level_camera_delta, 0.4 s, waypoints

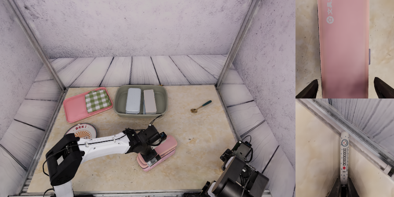R 441 875 315, 44 82 37, 64 0 -76, 9. L 8 814 331, 31 93 18, 53 -1 -85, 89. Camera 890, -1 76 65, 100 1 0

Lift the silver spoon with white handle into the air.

R477464499499501500491 L468460500497475503459
